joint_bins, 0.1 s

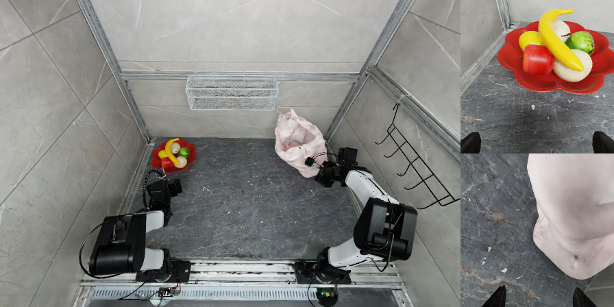R joints -15 88 60 -29 -15 -70, 385 -369 136, 56 10 -82, 72 -54 43, 57. L joints 4 80 16 38 -11 -4, 356 361 102, 87 25 -43, 27 -96 0, 93. Camera -116 54 872, 65 0 -76, 0 -100 1

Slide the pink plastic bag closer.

128 135 139 118 132 115 153 128 128 128 128 128 128 255
